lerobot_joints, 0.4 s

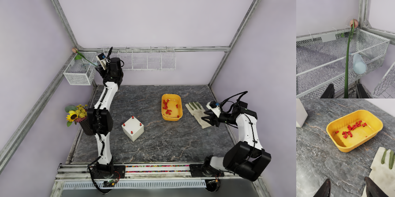R joints -30 75 64 -69 -53 -78, 274 -307 202, 49 65 -58, 79 -61 -1, 49. L joints -8 121 121 -9 -65 -7, 560 385 371, 53 85 -8, 85 -53 -4, 28. Camera -124 60 877, 63 -1 -78, -2 -100 0
{"right_j1.pos": -29.9, "right_j2.pos": 75.3, "right_j3.pos": 63.5, "right_j4.pos": -68.7, "right_j5.pos": -53.5, "right_j6.pos": -77.5, "right_grip.pos": 53, "left_j1.pos": -8.1, "left_j2.pos": 120.6, "left_j3.pos": 120.6, "left_j4.pos": -9.4, "left_j5.pos": -64.7, "left_j6.pos": -6.9, "left_grip.pos": 30}

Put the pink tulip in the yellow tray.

{"right_j1.pos": -29.9, "right_j2.pos": 75.3, "right_j3.pos": 63.5, "right_j4.pos": -68.7, "right_j5.pos": -53.5, "right_j6.pos": -77.5, "right_grip.pos": 54, "left_j1.pos": -7.2, "left_j2.pos": 120.8, "left_j3.pos": 120.4, "left_j4.pos": -8.5, "left_j5.pos": -62.8, "left_j6.pos": -6.1, "left_grip.pos": 23}
